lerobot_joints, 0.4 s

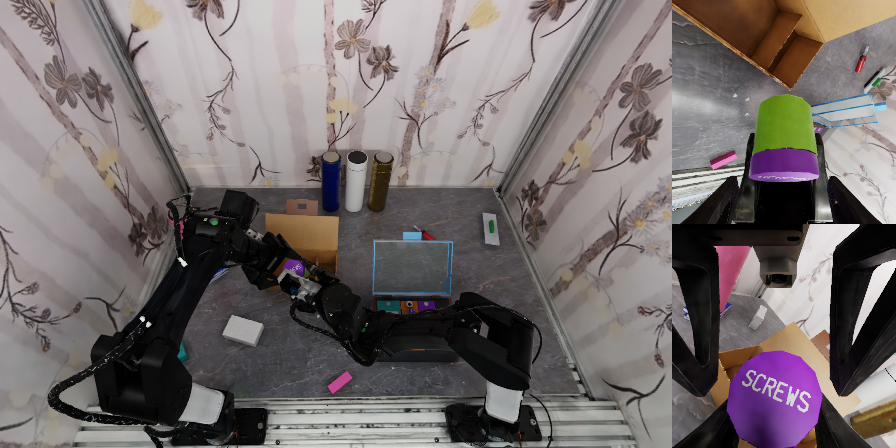R joints 64 109 57 44 27 -32, 298 135 183, 79 59 -13, 55 -61 57, 51. L joints -10 84 78 -66 36 -53, 286 157 216, 15 -60 -78, 55 -61 57, 66. Camera -116 62 882, 62 -2 -78, -1 -100 1
{"right_j1.pos": 64.0, "right_j2.pos": 108.8, "right_j3.pos": 57.0, "right_j4.pos": 44.3, "right_j5.pos": 27.2, "right_j6.pos": -31.8, "right_grip.pos": 51, "left_j1.pos": -9.6, "left_j2.pos": 83.6, "left_j3.pos": 77.9, "left_j4.pos": -66.1, "left_j5.pos": 35.7, "left_j6.pos": -53.3, "left_grip.pos": 66}

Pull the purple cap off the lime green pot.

{"right_j1.pos": 64.1, "right_j2.pos": 108.9, "right_j3.pos": 57.1, "right_j4.pos": 43.9, "right_j5.pos": 27.3, "right_j6.pos": -31.8, "right_grip.pos": 41, "left_j1.pos": -10.4, "left_j2.pos": 84.8, "left_j3.pos": 77.7, "left_j4.pos": -64.8, "left_j5.pos": 34.9, "left_j6.pos": -53.7, "left_grip.pos": 66}
